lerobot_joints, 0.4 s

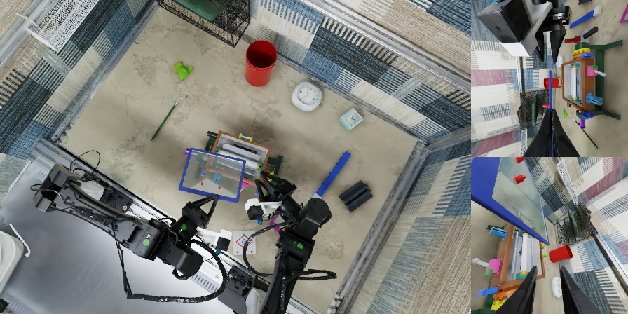R joints 4 70 45 -3 -64 -81, 299 -132 247, 32 92 -22, 61 -2 79, 36. L joints -87 92 79 -41 -68 33, 178 -50 279, 93 -17 -32, -33 -3 -94, 3. Camera 163 -126 1189, 16 9 -98, 53 -85 0
{"right_j1.pos": 4.3, "right_j2.pos": 70.3, "right_j3.pos": 45.2, "right_j4.pos": -3.5, "right_j5.pos": -63.8, "right_j6.pos": -80.9, "right_grip.pos": 40, "left_j1.pos": -87.0, "left_j2.pos": 91.9, "left_j3.pos": 79.3, "left_j4.pos": -41.3, "left_j5.pos": -67.5, "left_j6.pos": 32.8, "left_grip.pos": 4}

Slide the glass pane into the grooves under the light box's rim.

{"right_j1.pos": 4.5, "right_j2.pos": 69.0, "right_j3.pos": 49.6, "right_j4.pos": -17.7, "right_j5.pos": -57.0, "right_j6.pos": -65.6, "right_grip.pos": 40, "left_j1.pos": -87.0, "left_j2.pos": 91.9, "left_j3.pos": 79.3, "left_j4.pos": -41.3, "left_j5.pos": -67.5, "left_j6.pos": 32.8, "left_grip.pos": 0}
